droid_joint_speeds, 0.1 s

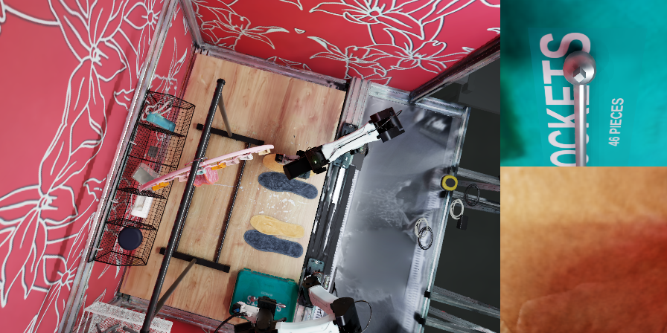R joints 42 80 49 -53 2 40, 187 -152 54, 10 3 -99, 2 -100 -3, 58. L joints 29 79 66 -78 -1 27, 187 414 134, -1 -1 -100, 5 -100 1, 62. Camera 350 20 1314, 3 -9 -100, -96 -27 0

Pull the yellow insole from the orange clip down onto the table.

[-0.02, 0.09, -0.17, 0.25, 0.00, -0.01, 0.45, 0.00, 0.00, 0.00, 0.00, 0.00, 0.00, 0.34]
